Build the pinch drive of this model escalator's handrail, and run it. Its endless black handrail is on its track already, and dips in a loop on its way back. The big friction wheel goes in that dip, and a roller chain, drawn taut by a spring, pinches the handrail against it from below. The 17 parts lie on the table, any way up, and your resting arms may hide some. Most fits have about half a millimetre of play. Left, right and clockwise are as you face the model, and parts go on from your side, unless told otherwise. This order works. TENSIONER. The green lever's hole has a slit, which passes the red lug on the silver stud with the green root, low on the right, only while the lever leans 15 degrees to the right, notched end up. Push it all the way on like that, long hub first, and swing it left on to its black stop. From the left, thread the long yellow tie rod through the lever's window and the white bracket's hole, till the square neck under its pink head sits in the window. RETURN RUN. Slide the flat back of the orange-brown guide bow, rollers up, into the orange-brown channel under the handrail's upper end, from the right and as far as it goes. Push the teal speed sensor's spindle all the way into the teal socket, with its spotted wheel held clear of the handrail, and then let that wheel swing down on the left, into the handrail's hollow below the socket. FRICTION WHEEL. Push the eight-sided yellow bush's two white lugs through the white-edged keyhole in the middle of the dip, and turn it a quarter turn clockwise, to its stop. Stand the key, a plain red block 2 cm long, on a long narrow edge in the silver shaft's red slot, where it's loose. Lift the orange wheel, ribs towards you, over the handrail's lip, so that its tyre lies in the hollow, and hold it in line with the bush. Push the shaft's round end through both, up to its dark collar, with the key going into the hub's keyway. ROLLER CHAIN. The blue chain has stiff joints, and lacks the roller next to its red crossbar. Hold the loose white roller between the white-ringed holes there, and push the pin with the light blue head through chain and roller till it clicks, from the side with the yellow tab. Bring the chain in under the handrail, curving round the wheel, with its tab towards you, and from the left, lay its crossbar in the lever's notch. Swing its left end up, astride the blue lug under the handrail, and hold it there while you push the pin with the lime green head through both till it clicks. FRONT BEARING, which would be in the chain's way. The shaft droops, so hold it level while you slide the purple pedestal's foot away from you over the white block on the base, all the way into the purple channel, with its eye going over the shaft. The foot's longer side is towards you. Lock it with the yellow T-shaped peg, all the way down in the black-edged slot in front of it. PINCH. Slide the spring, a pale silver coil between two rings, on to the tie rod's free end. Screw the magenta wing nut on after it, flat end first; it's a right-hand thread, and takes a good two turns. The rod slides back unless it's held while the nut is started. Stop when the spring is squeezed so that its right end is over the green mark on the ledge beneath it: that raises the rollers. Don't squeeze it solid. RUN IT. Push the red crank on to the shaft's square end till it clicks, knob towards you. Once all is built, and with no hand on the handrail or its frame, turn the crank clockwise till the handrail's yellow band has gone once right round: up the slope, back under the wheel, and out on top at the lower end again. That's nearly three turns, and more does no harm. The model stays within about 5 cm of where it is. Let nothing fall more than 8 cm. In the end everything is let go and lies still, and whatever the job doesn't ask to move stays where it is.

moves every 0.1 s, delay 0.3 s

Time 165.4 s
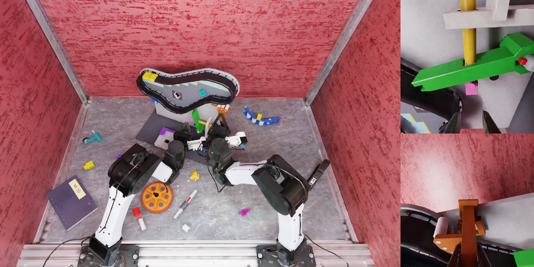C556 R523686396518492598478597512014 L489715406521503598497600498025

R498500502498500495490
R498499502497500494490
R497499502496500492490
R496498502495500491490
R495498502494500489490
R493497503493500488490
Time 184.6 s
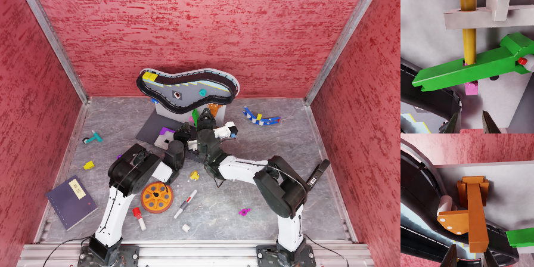C556 R510683398508500600500600500025 L489715406521503598497600498025

R514506501498506498500
R514506501498506498500
R514506501498506498500
R512506494498506498500 L485500502497497495505
R511506487498506498500 L469500504495495490505
R511506486498506499500 L467500504495495489500
R501499483 L459494505494493485500
R490493481501496501500 L458490504494493482500
R486493483501494501500 L467490501495495484500
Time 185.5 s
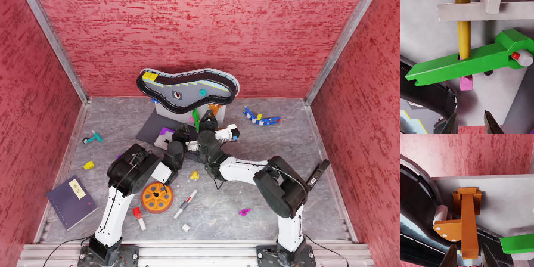C556 R514685397515501599502600499025 L486717406520505598500600495029

R482493483501492502500 L465493501495494481500
R479493484501492502500 L464497501494493479500
R478492483501491502500 L459500500492491477500
R478493483502491502500 L456498501493490475500
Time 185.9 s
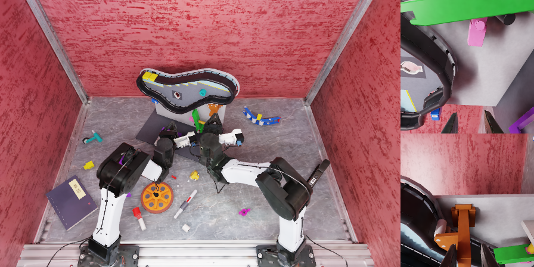C556 R519686394522502598503600497025 L474716407513508599515598490029

R479492486502491502500 L457497500494489475500
R480491490502491502500 L458499499494489474500
R480489492502491503500 L460501497494489474500
R479488492502490503500 L461501496494489474500
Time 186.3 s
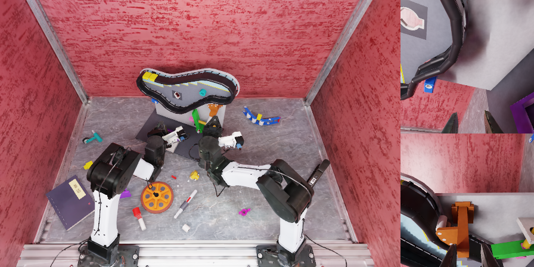C556 R518687391522502597504600497025 L461716407505512599536592487029

R479488493502490503500 L461502495495488474500
R479489493502490503500 L462502495495488474500
R481492494502491502500 L462503494496487475500
R486496497501493502500 L462503492496487475500
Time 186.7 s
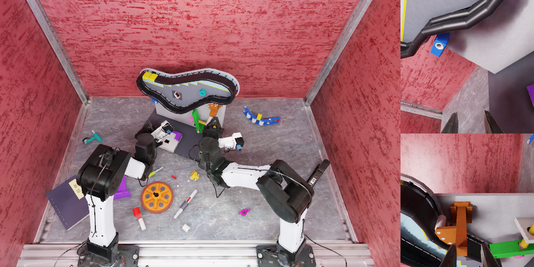C556 R518687390523502597504600497025 L449716407496517598559580488029

R492499499501496501500 L463503491497487475500
R496499500 L463503490497486475500
L464503489498486475500
L465504488498486475500
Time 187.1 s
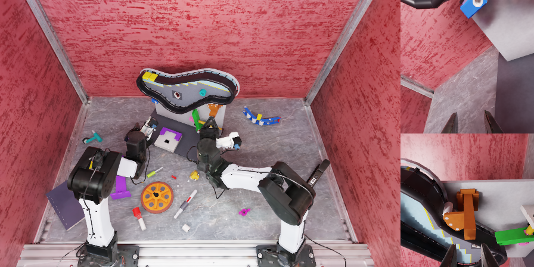C556 R515684389517501599503600498025 L439717406488522597575566494029

L465505486499485476500
L466506485499485476500
L467506484500484476500
L468506484500484477500
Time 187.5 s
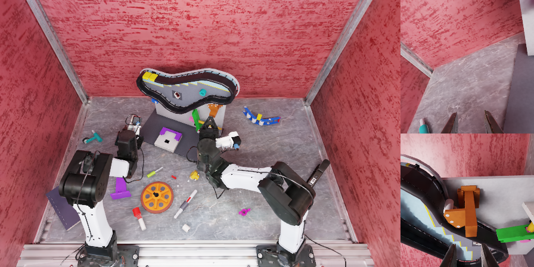C556 R514684389515501599502600499025 L427717403479527594590544507029

L469506483501484477500
L469507482501483477500
L469508481501482477500
L471508480502482478500
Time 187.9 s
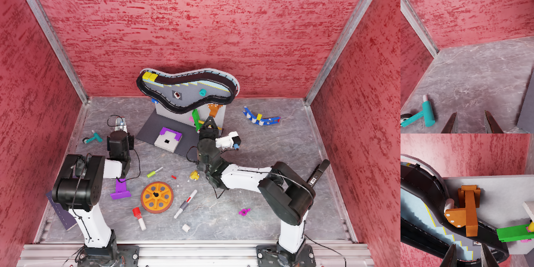C556 R513684389515500599502600499025 L417719399471533590595523522029

L472509479502482478500
L473511478503481479500
L476514480503481480500
L480517480503481481500
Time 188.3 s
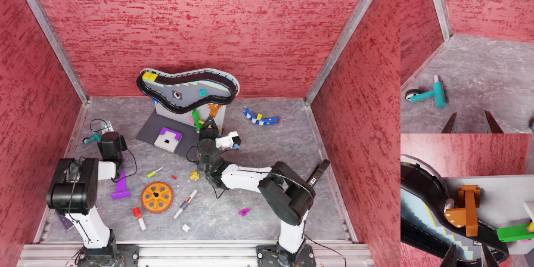C556 R513684389515500599502600499025 L408720395464538585592502538029

L481519485503482483500
L482520489502484486500
L484518493501487491500
L486517497499491495500
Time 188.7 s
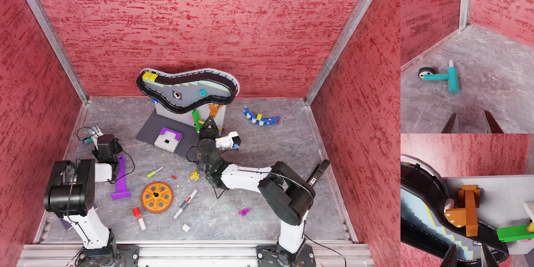C556 R513684389515500599502600499025 L403724390459542581585484551029

L487511502499494498500
L487506505500495500500
L487504507501496500500
L488503508501497501500
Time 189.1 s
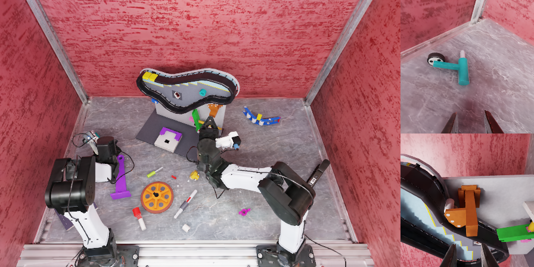C556 R513684389515500599502600499025 L400729389455546577576473560029

L488504508
L489503508
L492502505
L493500503
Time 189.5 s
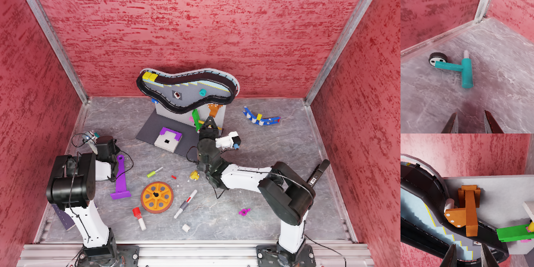C556 R513684389515500599502600499025 L398731390454546576574473561029

L494500502
L494500502
L494501502
L496501502
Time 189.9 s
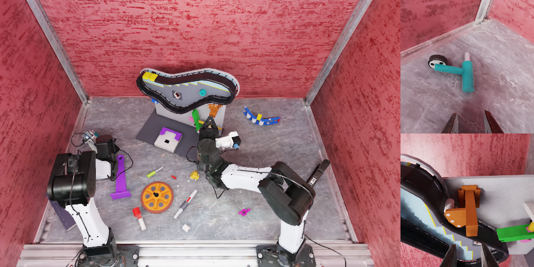C556 R513684389515500599502600499025 L397731391454546576574472562029

L497501501
hold
hold
hold
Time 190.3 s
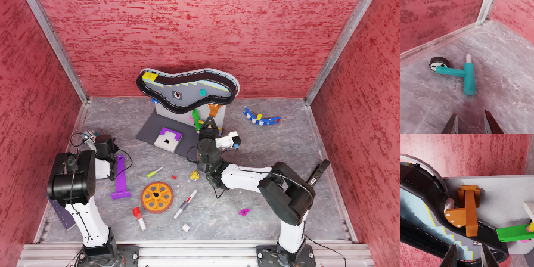C556 R513684389515500599502600499025 L396731392453546575573472562029

hold
hold
hold
L499501501
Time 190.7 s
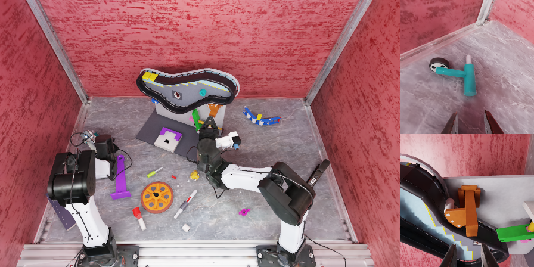C556 R513684389515500599502600499025 L396731392453546575573473562029

L498501503
L497502504
L497503504
L497503505
L497504506
L497503507500499500500
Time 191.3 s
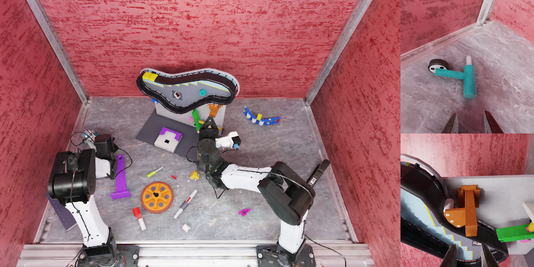C556 R513684389515500599502600499025 L395732393453546575573473563029

L498503507
L498503506
L497504505
L497505505
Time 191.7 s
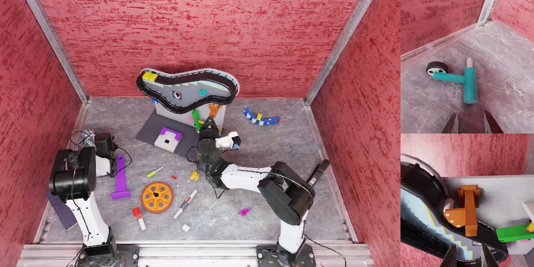C556 R513684389515500599502600499025 L394733395452545575573473563029

L496505505500499499500
L496505505
L496504505
L497504506
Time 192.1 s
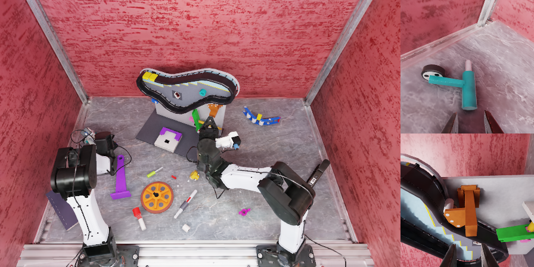C556 R513684389515500599502600499025 L393734397451545575572473563029

L498504506
L498504507
L498505506
L498505507
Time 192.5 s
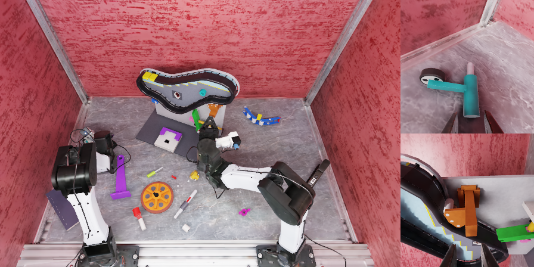C556 R513684389515500599502600499025 L391735399451546574572473564029

L498505507
L498505507
L500503505
L501502502
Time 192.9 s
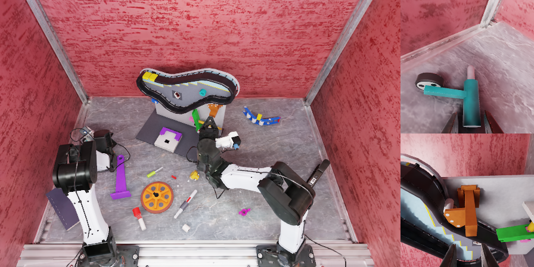C556 R513684389515500599502600499025 L390737401450545574571473565029

L503501501
L503501501
L503502501
L503501501
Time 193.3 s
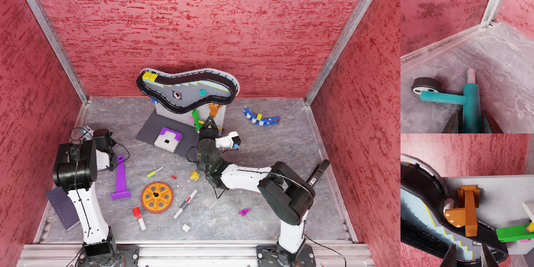C556 R513684389515500599502600499025 L389737402450545574571473565029

L502501500
L502501500
hold
L501501500500500500471
L500501499500500500471
L500501499500500500483
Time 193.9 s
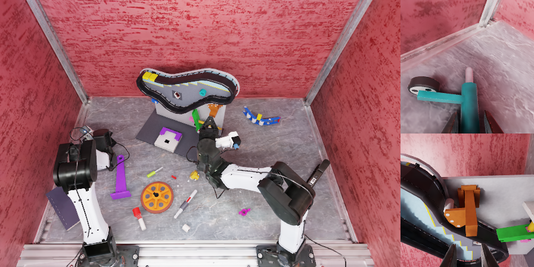C556 R513684389515500599502600499025 L389737402451546574572472564029

L500501499500500500483
L500501499500500500483
hold
hold
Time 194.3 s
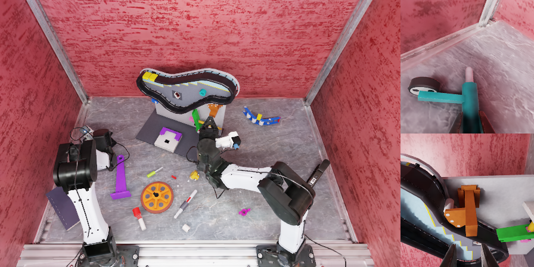C556 R513684389515500599502600499025 L389738402451546575572472564017

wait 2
L500486500
L500471501
L504450502500501500490
L509430503502502499490
L524423509506507496490
L536429510507511493490
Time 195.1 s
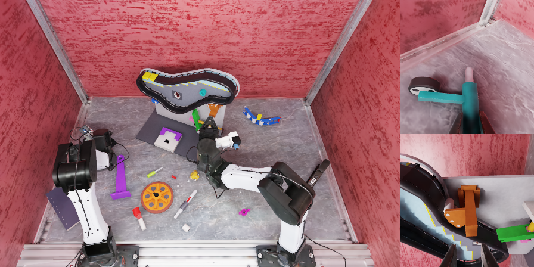C556 R513684389515500599502600499025 L389736402452547574572473564017

L552446509506515489490
L561456508505518487490
L558462506504517486490
L553462506505516487490
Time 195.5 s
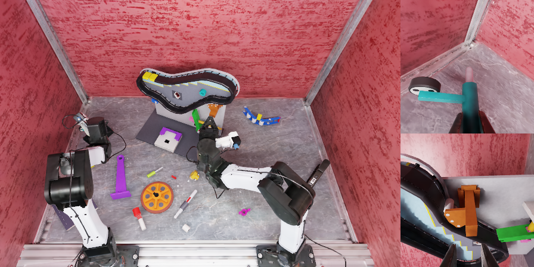C556 R513684389515500599502600499025 L394715404457542580575467558017

L548462505506514487490
L548463504506514488490
L549462503506514488490
L550461502507514488490
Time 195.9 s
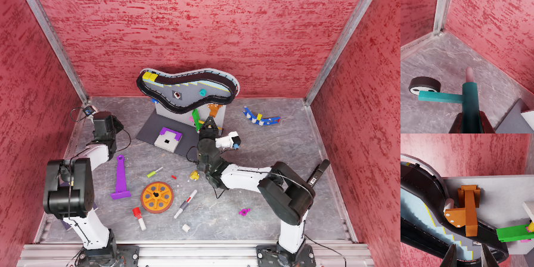C556 R513684389515500599502600499025 L410707406476544587579457544017

L550459500507514488490
L550459499507514488490
L549459498506514488490
L549459496506514487490
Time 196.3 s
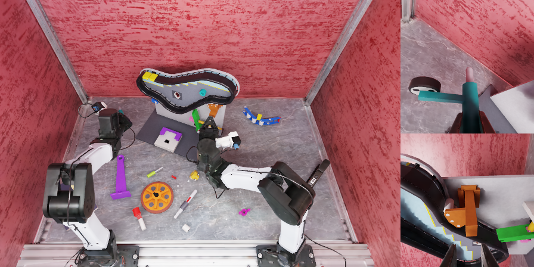C556 R513684389515500599502600499025 L424702407493543590579447532017

L550459494506514487490
L549459492505514487490
L550459491505514488490
L549458489505515488490
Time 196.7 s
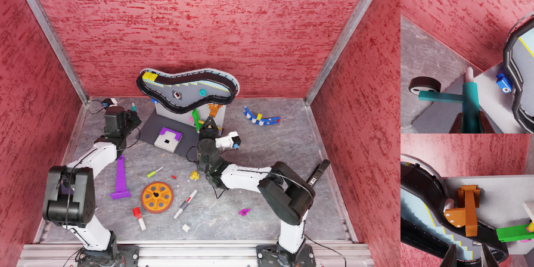C556 R513684389515500599502600499025 L437696406509540591576438519017

L548458487505515488490
L548458485504515487490
L548458483504515487490
L548458482504515487490
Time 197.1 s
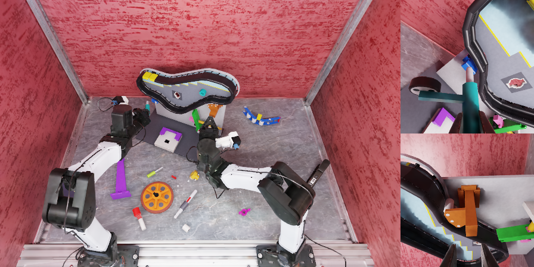C556 R513684389515500599502600499025 L451691404525537589572431508017

L547458480503516488490
L547458479503516488490
L546458478503516488490
L547460476502517488490
